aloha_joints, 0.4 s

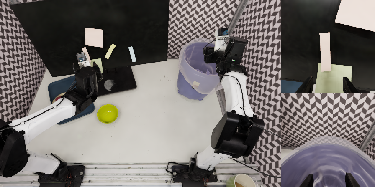R joints -15 93 85 -15 -18 -7, 494 -382 317, 92 6 -39, 7 -100 0, 45. L joints -32 83 56 14 -44 -14, 422 183 280, 96 22 -17, 24 -97 8, 45. Camera -114 -46 861, 55 -1 -84, 0 -100 1
[-0.561, 1.444, 0.975, 0.245, -0.768, -0.236, 0.49, -0.265, 1.618, 1.480, -0.270, -0.314, -0.129, 0.49]

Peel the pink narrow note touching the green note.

[-0.514, 1.536, 1.048, 0.245, -0.770, -0.241, 0.49, -0.265, 1.618, 1.480, -0.270, -0.314, -0.125, 0.49]
